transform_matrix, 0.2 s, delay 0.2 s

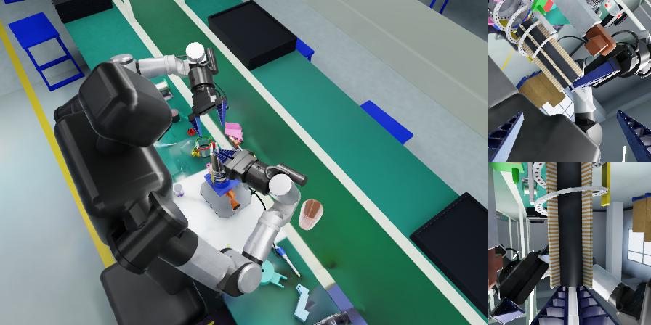R 285 16 336, -25 93 -28, -96 -27 0, 10. L 311 101 355, -30 -90 -32, 64 -44 63, 102. Camera 26 -536 1228, 29 45 -84, 83 -55 0
right matrix: 0.080 -0.964 -0.255 0.285 -0.270 -0.267 0.925 0.016 -0.960 -0.005 -0.281 0.336; gripper: 0.010
left matrix: 0.710 0.637 -0.299 0.311 0.016 -0.440 -0.898 0.101 -0.704 0.633 -0.323 0.355; gripper: 0.102

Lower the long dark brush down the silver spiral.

right matrix: 0.077 -0.964 -0.256 0.285 -0.271 -0.267 0.925 0.015 -0.960 -0.002 -0.281 0.326; gripper: 0.000
left matrix: 0.711 0.637 -0.300 0.311 0.016 -0.440 -0.898 0.101 -0.703 0.633 -0.323 0.355; gripper: 0.103
